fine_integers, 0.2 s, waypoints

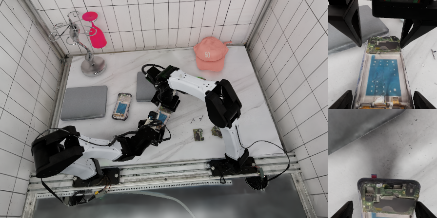R 294 -23 74, -2 5 -100, -50 -87 -3, 74. L 207 25 76, 75 -45 -49, -51 -86 1, 73. Camera -161 7 901, 47 -2 -88, -8 -100 -1
29394,-2295,7385,-29920,8016,473,7373,20652,2505,7569,24118,-6477,14078,7286

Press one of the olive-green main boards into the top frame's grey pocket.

29681,-2729,8713,-30081,8048,148,7338,20528,2664,7254,24242,-6558,14008,3178
